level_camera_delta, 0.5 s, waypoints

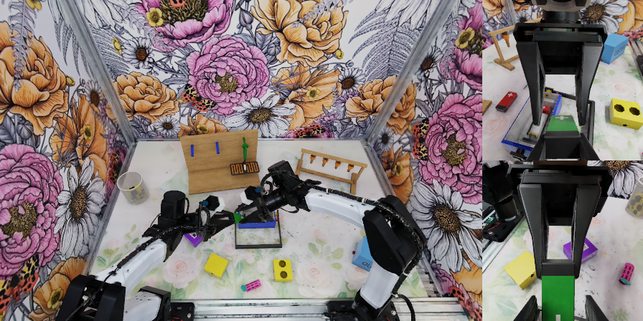R 5 717 384, -88 40 -25, -28 -2 96, 39. L -34 712 370, 93 26 26, 28 0 -96, 26. Camera 880, 0 76 65, 100 0 0

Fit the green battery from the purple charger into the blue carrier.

R500503498499500499472 L500500500500500500489
